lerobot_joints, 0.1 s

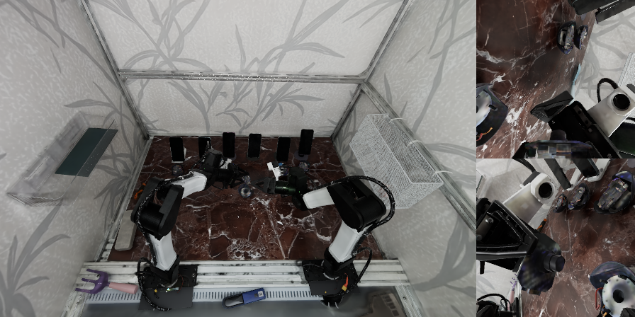R joints 21 104 35 50 -49 46, 331 -44 108, 31 93 -21, 40 -33 -85, 94. L joints -24 105 60 4 45 -69, 362 10 122, 20 -87 -46, 26 -40 88, 43. Camera -122 76 854, 63 -5 -78, -4 -100 3
{"right_j1.pos": 20.5, "right_j2.pos": 103.6, "right_j3.pos": 35.1, "right_j4.pos": 49.6, "right_j5.pos": -49.5, "right_j6.pos": 46.0, "right_grip.pos": 99, "left_j1.pos": -23.7, "left_j2.pos": 104.5, "left_j3.pos": 60.4, "left_j4.pos": 4.3, "left_j5.pos": 45.5, "left_j6.pos": -68.5, "left_grip.pos": 45}

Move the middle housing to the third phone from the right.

{"right_j1.pos": 23.5, "right_j2.pos": 97.0, "right_j3.pos": 29.8, "right_j4.pos": 45.2, "right_j5.pos": -39.0, "right_j6.pos": 30.9, "right_grip.pos": 99, "left_j1.pos": -25.8, "left_j2.pos": 106.2, "left_j3.pos": 70.3, "left_j4.pos": -20.3, "left_j5.pos": 36.4, "left_j6.pos": -65.9, "left_grip.pos": 40}
